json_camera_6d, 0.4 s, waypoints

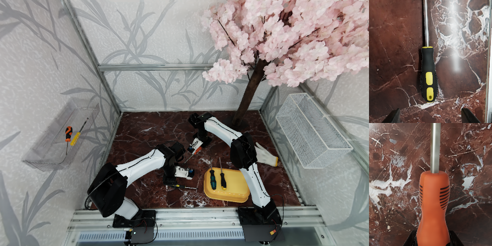R 108 146 949, 3 67 74, -71 -51 49, 29. L -54 303 797, 16 74 65, -10 67 -73, 60. Camera 886, 0 -64 -77
{"right": {"position": [0.108, 0.146, 0.949], "rotation": [-0.706, 0.542, -0.456, -0.708, -0.512, 0.487], "gripper": 0.029}, "left": {"position": [-0.054, 0.303, 0.797], "rotation": [0.982, -0.048, -0.184, -0.105, 0.670, -0.735], "gripper": 0.060}}

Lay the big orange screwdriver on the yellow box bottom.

{"right": {"position": [0.174, 0.137, 0.843], "rotation": [-0.998, 0.059, -0.026, -0.062, -0.746, 0.663], "gripper": 0.019}, "left": {"position": [-0.054, 0.303, 0.797], "rotation": [0.982, -0.049, -0.184, -0.105, 0.670, -0.735], "gripper": 0.060}}
